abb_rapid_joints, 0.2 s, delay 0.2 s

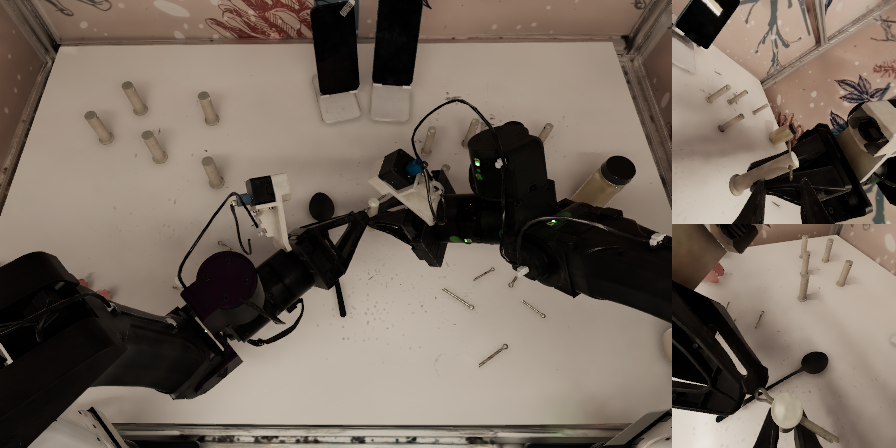R joints 30 89 45 6 -34 -24, 296 -19 140, 27 82 -51, 95 -32 0, 13. L joints -45 97 18 79 2 -58, 278 12 166, 67 -74 -1, -38 -36 85, 24. Camera 9 30 700, 44 1 -90, 1 -100 -1
T_ROB_R: MoveAbsJ [30.0,89.0,45.1,6.3,-34.5,-24.2], vmax, fine, tool0;
T_ROB_R: g_MoveTo 12.9;
T_ROB_L: MoveAbsJ [-45.1,97.2,18.4,79.3,2.4,-58.0], vmax, fine, tool0;
T_ROB_L: g_MoveTo 24.1;

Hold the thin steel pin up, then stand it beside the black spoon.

T_ROB_R: MoveAbsJ [31.2,92.1,45.6,11.2,-33.5,-19.2], vmax, fine, tool0;
T_ROB_R: g_MoveTo 0.0;
T_ROB_L: MoveAbsJ [-33.1,67.6,13.2,47.6,1.3,-58.2], vmax, fine, tool0;
T_ROB_L: g_MoveTo 25.1;
